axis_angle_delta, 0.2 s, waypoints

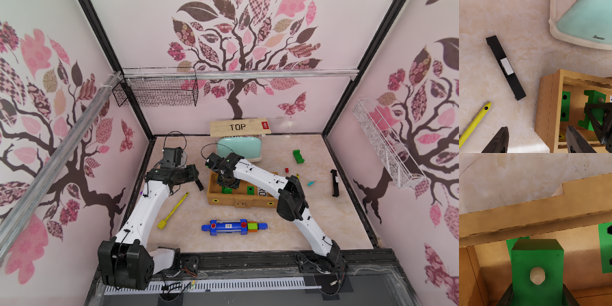R 330 67 95, 26 -3 -96, -26 -97 -4, 36. L 325 236 196, 56 -23 -80, 5 -95 31, 51. Camera -128 71 888, 64 -1 -77, -2 -100 -1

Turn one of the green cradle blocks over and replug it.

right position: -0.2 0.2 5.0; rotation: 0.67 -0.74 0.00 6.3; gripper: 2.5
left position: 3.2 -4.1 0.9; rotation: -0.92 -0.40 0.02 15.5; gripper: 5.2
